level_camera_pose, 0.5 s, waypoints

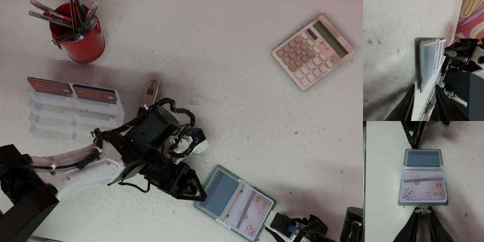R 181 799 -32, -62 69 37, 52 1 85, 21. L 20 793 36, 70 56 -44, 49 -83 -27, 34. Camera 817, -1 97 24, 100 1 0
R545700242438569537552501585021 L505698259570556456549417473034

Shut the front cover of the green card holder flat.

R545700242438570536552501586000 L505698259571556457549417473035
